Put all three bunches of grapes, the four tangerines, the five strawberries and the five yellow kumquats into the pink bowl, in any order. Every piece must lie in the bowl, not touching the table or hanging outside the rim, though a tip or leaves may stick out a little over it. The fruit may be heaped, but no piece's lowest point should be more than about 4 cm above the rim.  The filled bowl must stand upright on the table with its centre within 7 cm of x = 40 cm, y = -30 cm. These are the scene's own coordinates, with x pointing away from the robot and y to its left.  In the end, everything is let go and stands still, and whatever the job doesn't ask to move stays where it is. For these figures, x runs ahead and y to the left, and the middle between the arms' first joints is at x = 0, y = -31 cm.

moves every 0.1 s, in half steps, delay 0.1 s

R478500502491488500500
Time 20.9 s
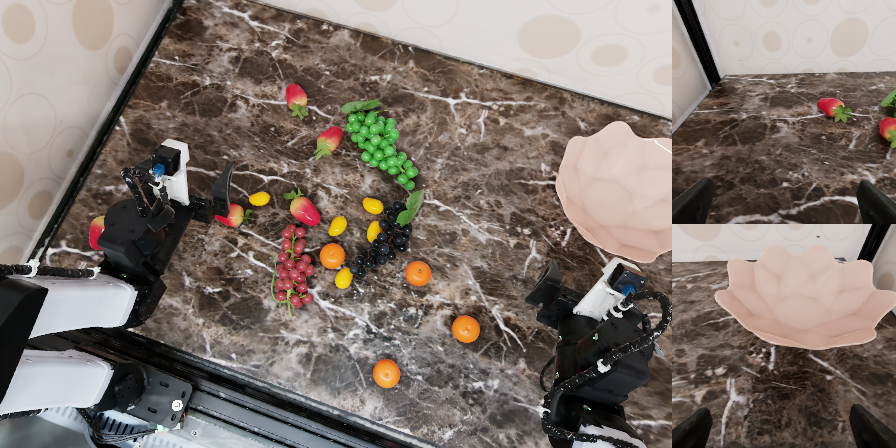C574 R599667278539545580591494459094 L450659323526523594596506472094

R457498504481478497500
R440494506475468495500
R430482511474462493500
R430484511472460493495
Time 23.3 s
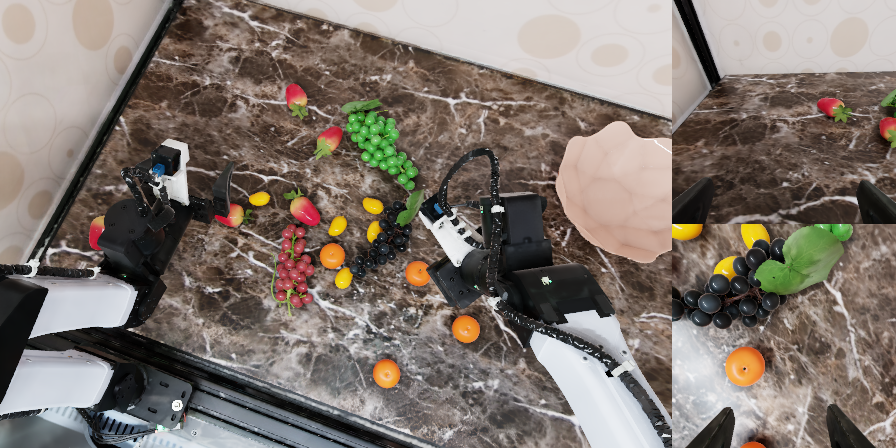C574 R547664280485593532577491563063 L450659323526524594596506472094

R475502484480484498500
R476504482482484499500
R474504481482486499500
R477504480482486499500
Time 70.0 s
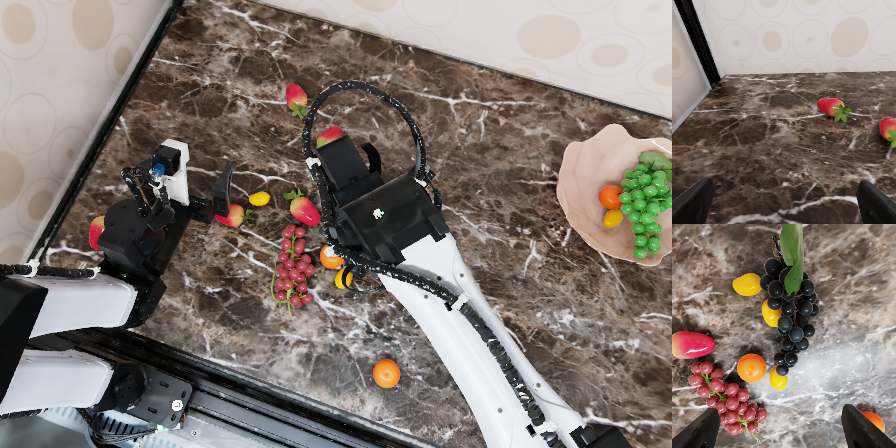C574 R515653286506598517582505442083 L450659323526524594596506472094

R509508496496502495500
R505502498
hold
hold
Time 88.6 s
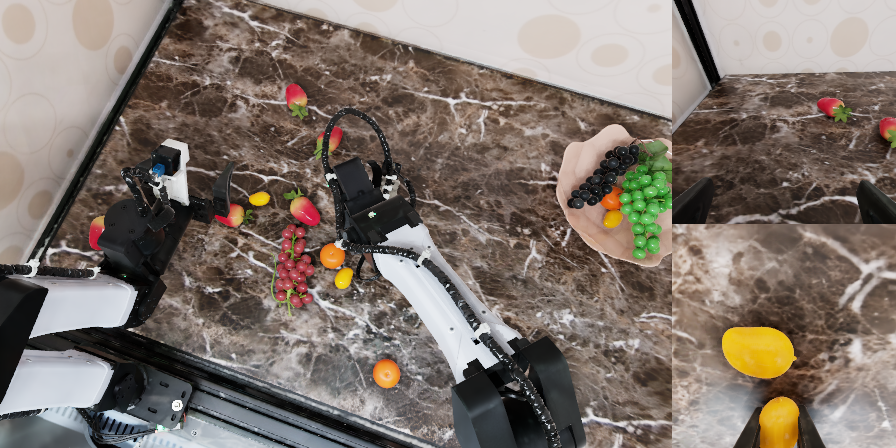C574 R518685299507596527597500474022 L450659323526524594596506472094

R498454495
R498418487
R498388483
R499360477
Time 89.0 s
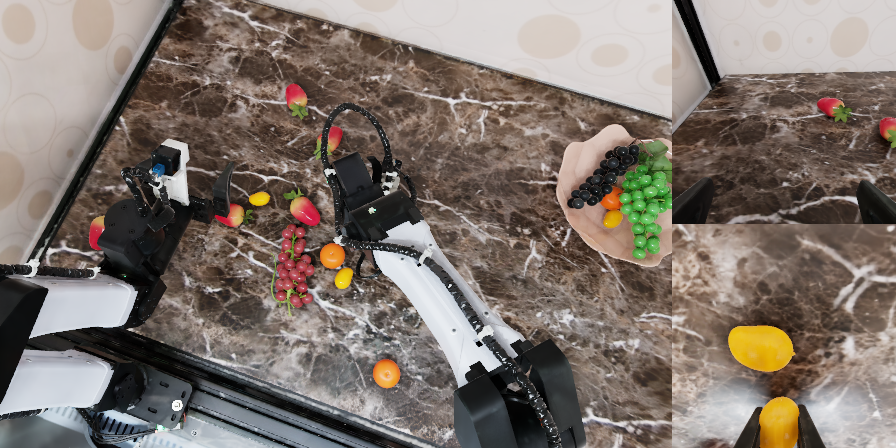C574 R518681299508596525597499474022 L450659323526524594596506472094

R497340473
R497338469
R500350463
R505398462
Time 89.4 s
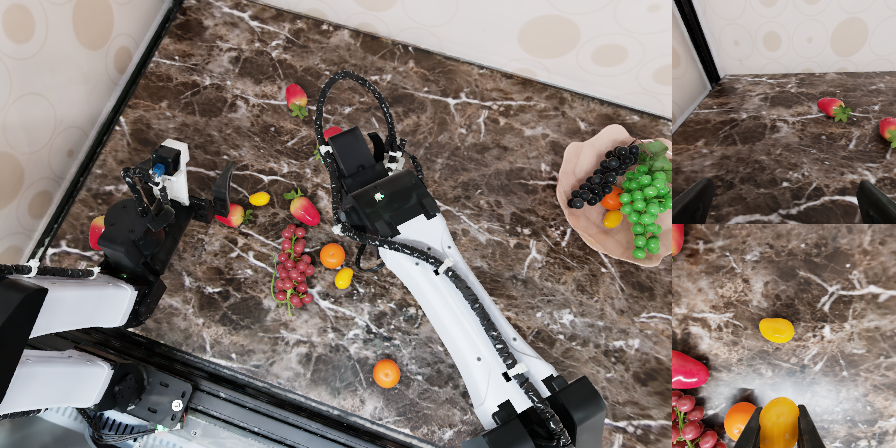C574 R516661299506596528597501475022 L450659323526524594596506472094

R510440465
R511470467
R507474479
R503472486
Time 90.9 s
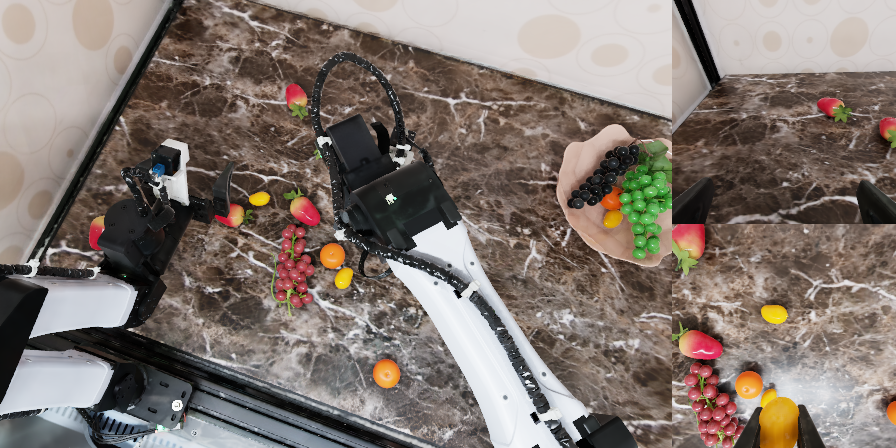C574 R516650294506596527597501474022 L450659323526524594596506472094

R502508501
R501508503
R499506502
R499506502
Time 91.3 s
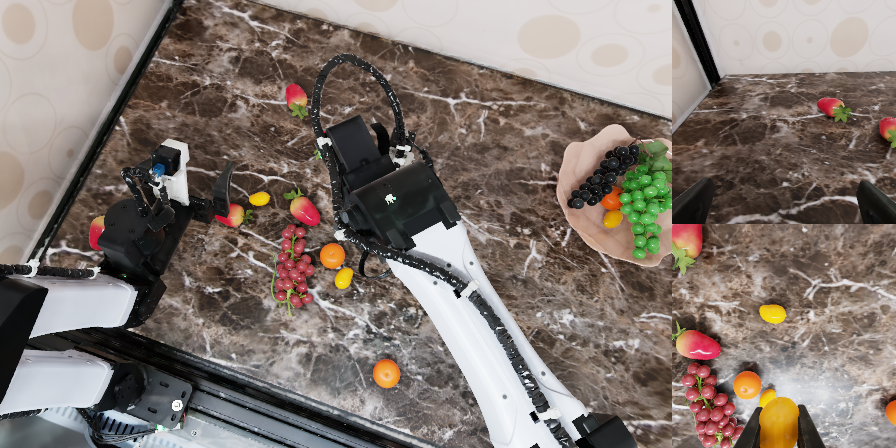C574 R517650294507596527597500474022 L450659323526524594596506472094

R504506505
R515506510498496499500
R534508521499492497500
R554508530499488497500
R579510539500484496500
R596508546500480496500
R605504546502472497500
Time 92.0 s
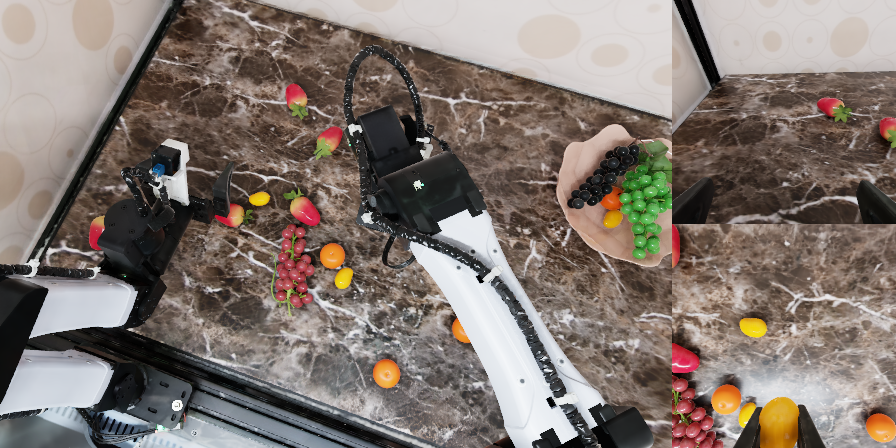C574 R527653298510596526597496477022 L450659323526524594596506472094

R613496549505468496500
R624494544505462496500
R633484541507460495500
R640478536510458494500
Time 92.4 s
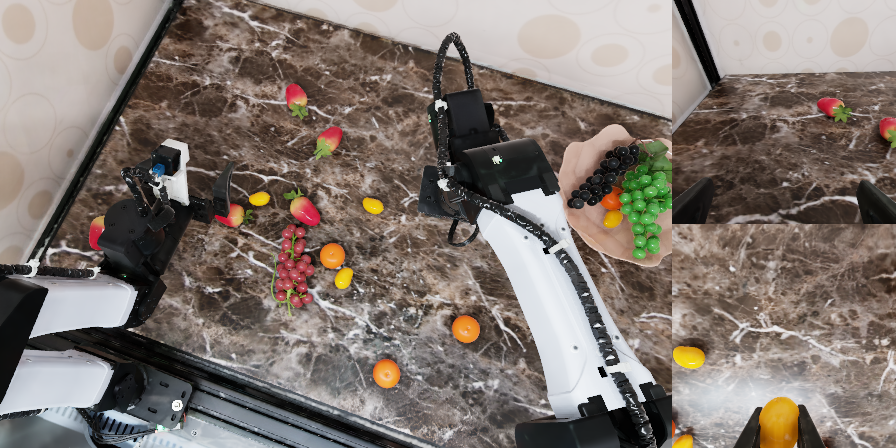C574 R549657304512596524599491486022 L450659323526524594596506472094

R644474529511456492500
R642468519512454491500
R641464514515454490500
R636464507516454488500
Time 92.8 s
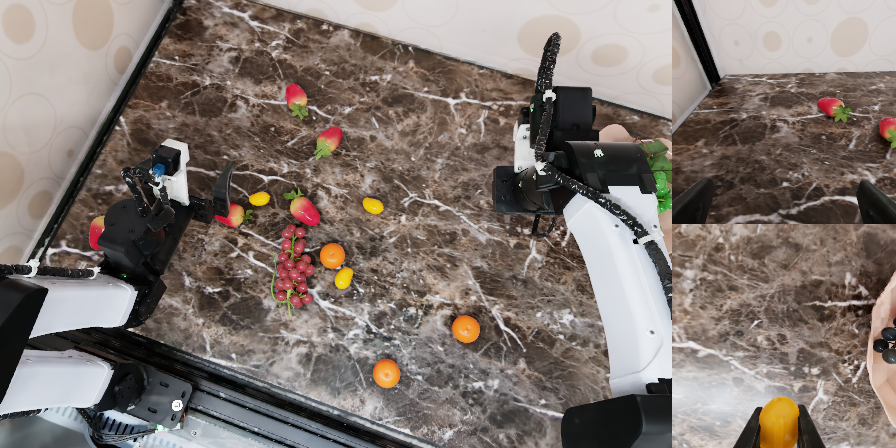C574 R576659306514596524599486501022 L450659323526524594596506472094

R630464501514454487500
R618464497515456485500
R606464495515460485500
R589462492514464487500
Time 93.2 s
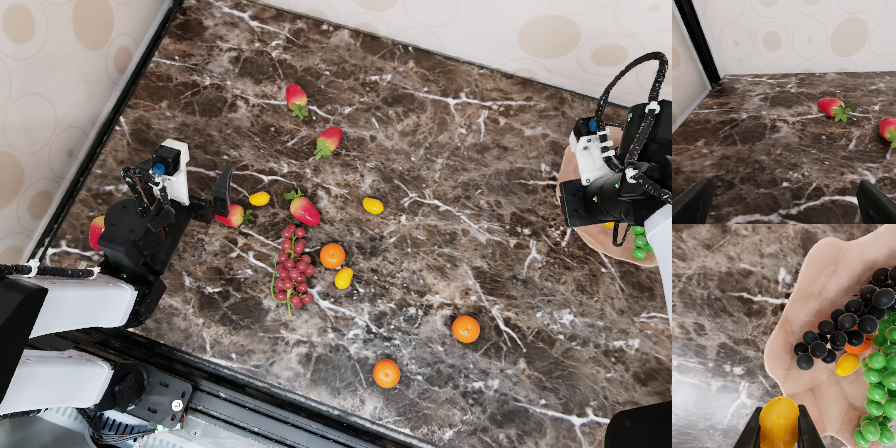C574 R600660303516595526597479516022 L450659323526524594596506472094

R573460497516468488500
R553458500515472490500
R530460503515478494500
R509460509514484496500
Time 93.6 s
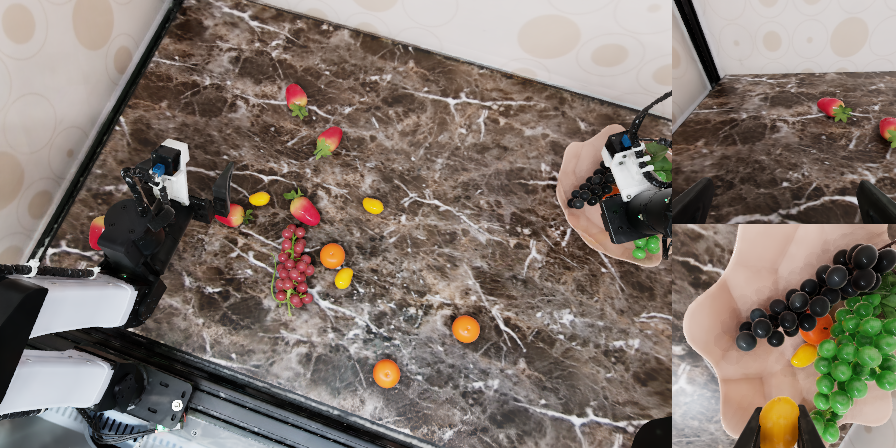C574 R613661299519594528593474526022 L450659323526524594596506472094

R498460512513488501500
R493462512513490501500
R493460512515492502500
R493462512515494502500
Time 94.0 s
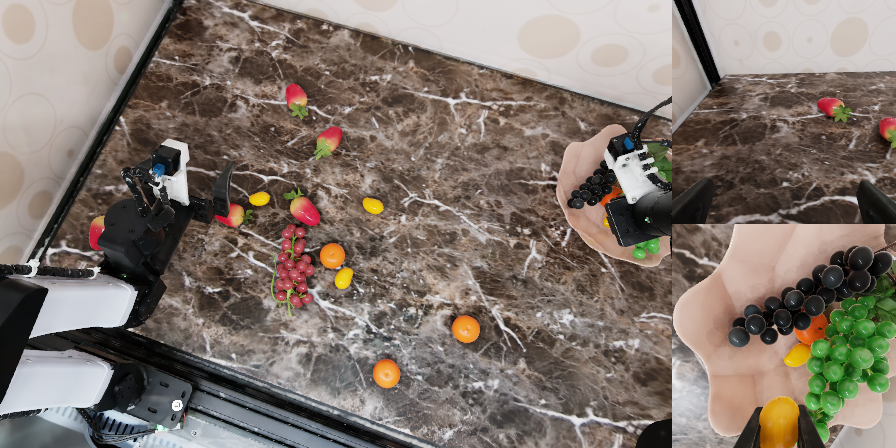C574 R614661299519594529591473530022 L450659323526524594596506472094

R494462510512496502500
R496464511512496502500
R498476508508498502500
R501486507
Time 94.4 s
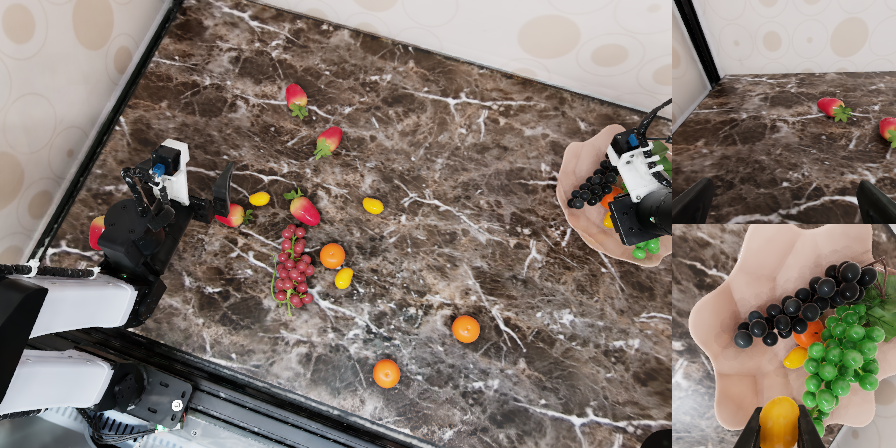C574 R613657300517593533591472531022 L450659323526524594596506472094

R503494506
R504494505
R503496504
hold
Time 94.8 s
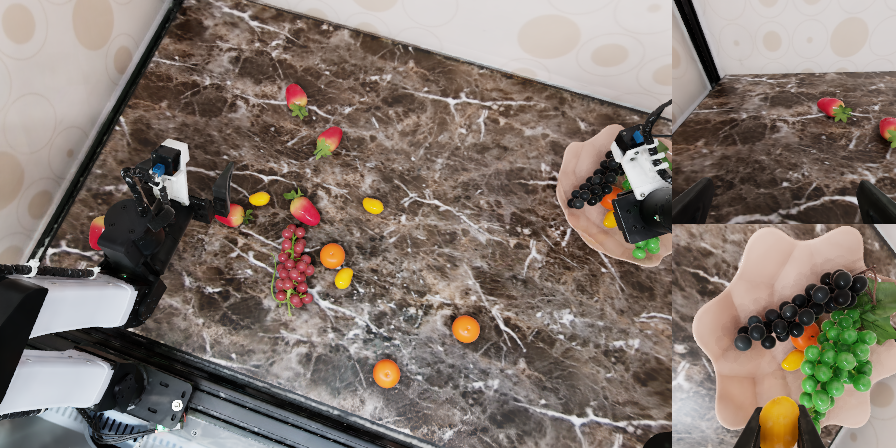C574 R613656300517592535591472531022 L450659323526524594596506472094

R501504498
R501504498
R501504498
R501504498
R501504498
R501506498
R501504498
R501504498
R505530507
R512554516
R515580522
R516606525498502499500
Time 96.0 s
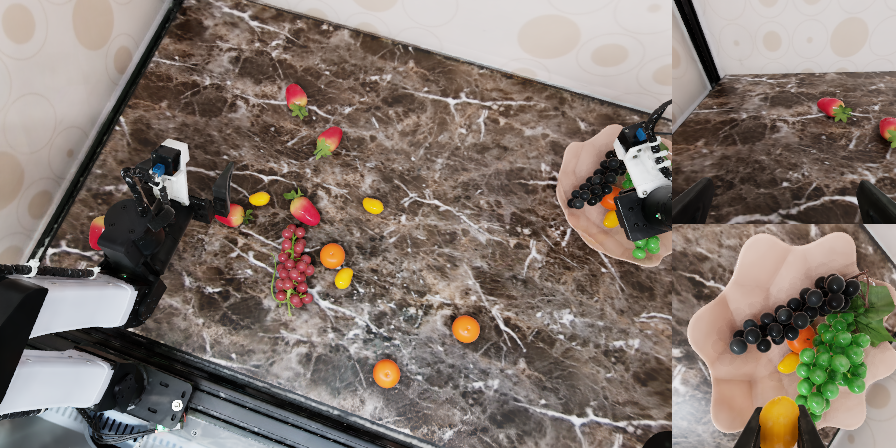C574 R615656302517591537591471530022 L450659323526524594596506472094

R510616519
R507612516
R507588513
R505572512
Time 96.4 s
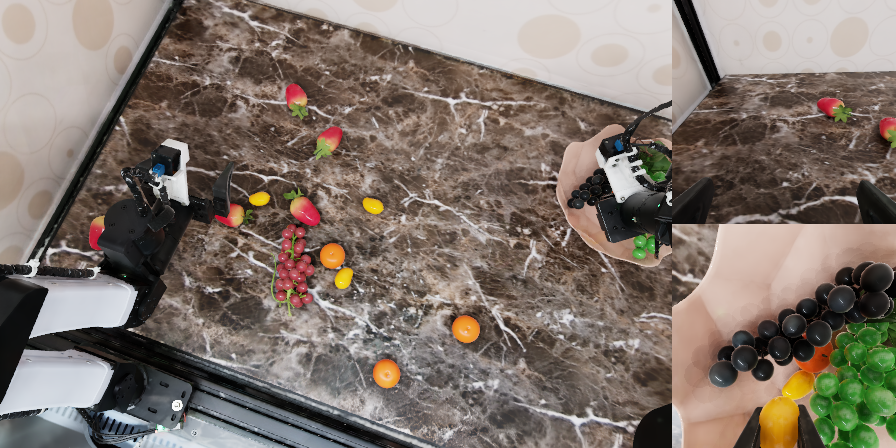C574 R616670304517592535591472530022 L450659323526524594596506472094

R503552506500500500517
R501540503498500499517
R499536497497500501511
R498536495
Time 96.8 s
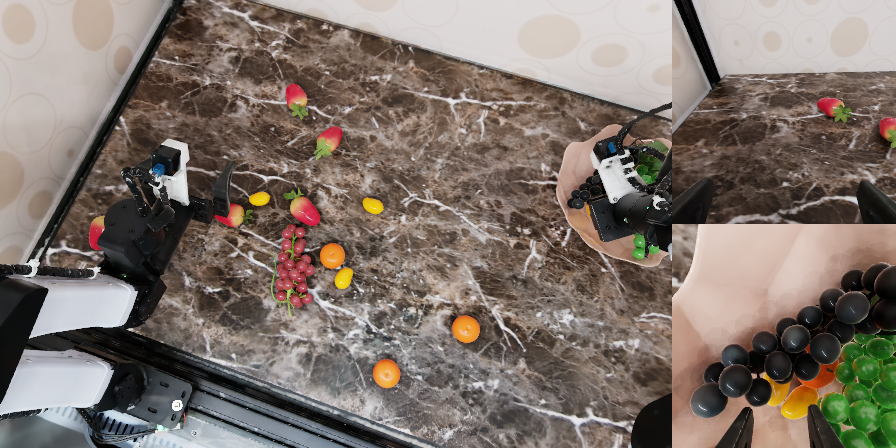C574 R617673306518591537591470529038 L450659323526524594596506472094

R498536492495500502500
R498536492495500502500
R493506487495500502500
R491470484
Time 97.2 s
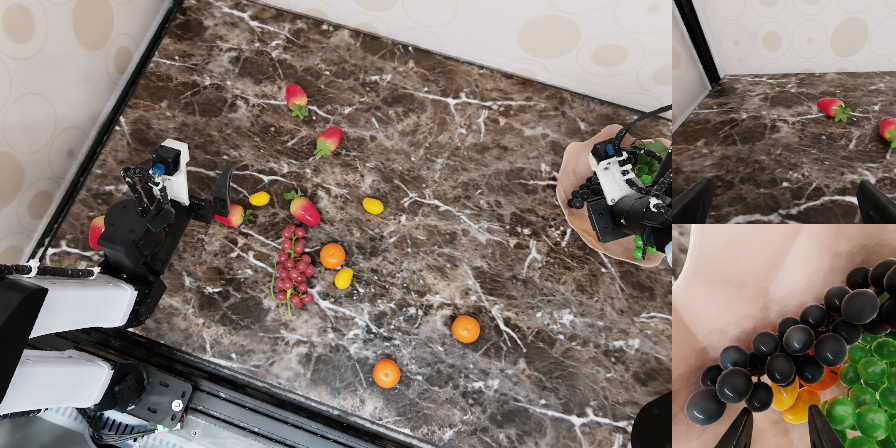C574 R617675306518591537591471529038 L450659323526524594596506472094

R476418477495492504500
R461376471497484505500
R442342472500472509508
R452360480503476506508
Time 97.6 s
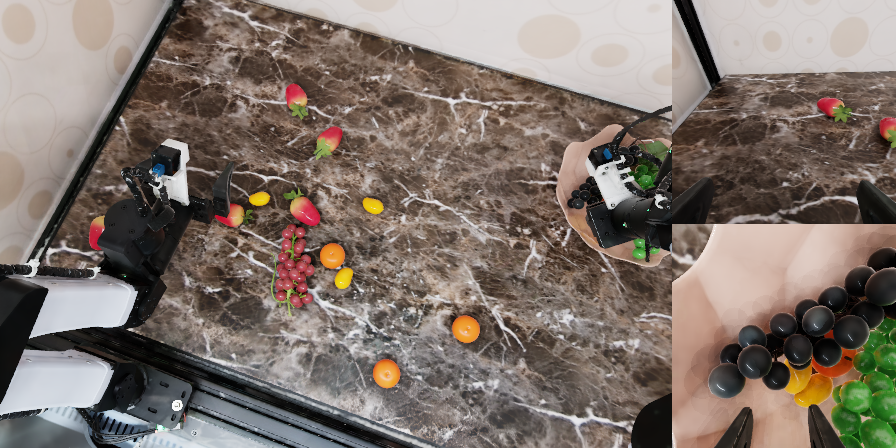C574 R615671302514594532591475533040 L450659323526524594596506472094

R438370475501470510500
R446422474495476509500
R454450477495482509500
R466460483497488505500
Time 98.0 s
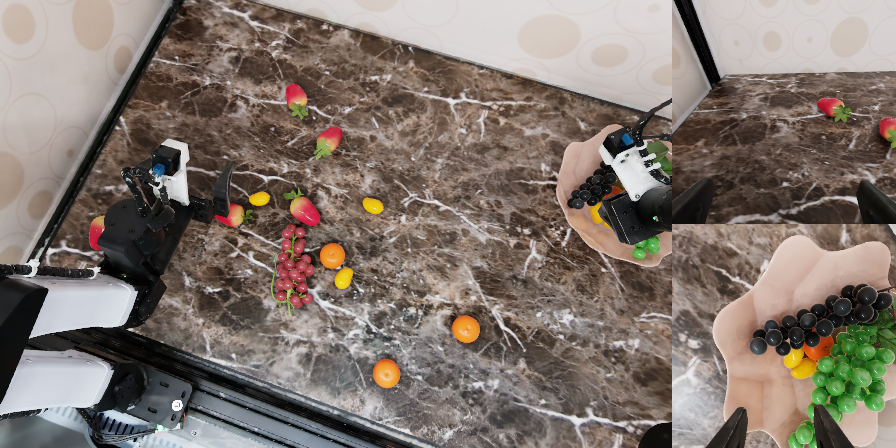C574 R610657300508594534588477542046 L450659323526524594596506472094

R476460489501492503500
R481458494503494502500
R483458497506494501500
R484460500506496501500
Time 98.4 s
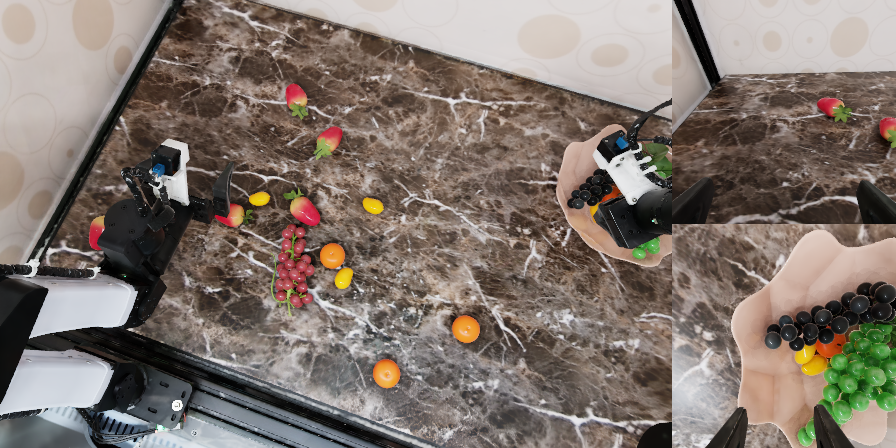C574 R608656298505595531587480545046 L450659323526524594596506472094

R490468501507498499500
R495482502
hold
R503508499
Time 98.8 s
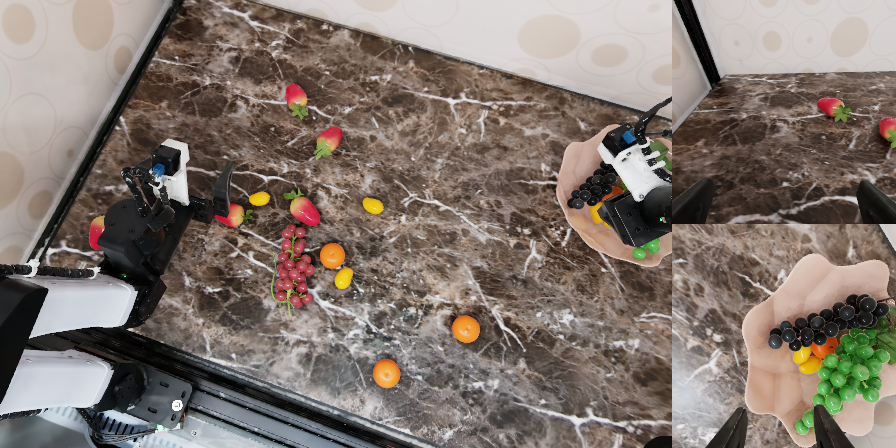C574 R607651299505594535586478546046 L450659323526524594596506472094

R503512499
R503510499
R501510498
R501510498
R501510498
R502506501
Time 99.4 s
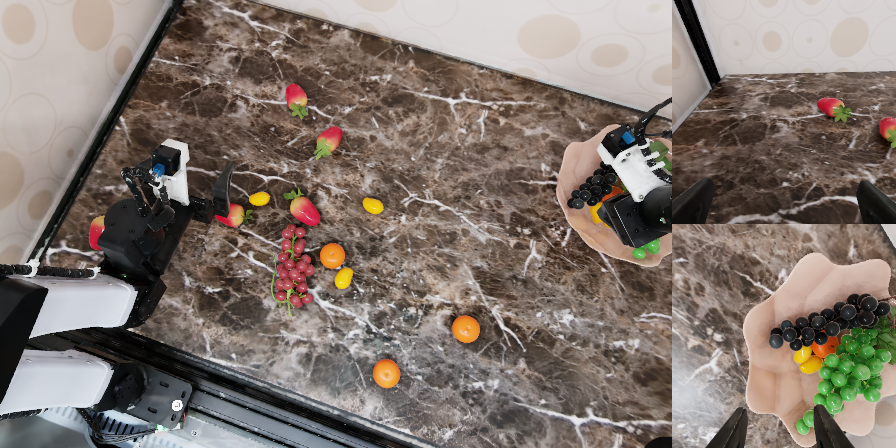C574 R607651298505594534586478546046 L450659323526524594596506472094

R503504504
R503504502
R502504501
R502504501
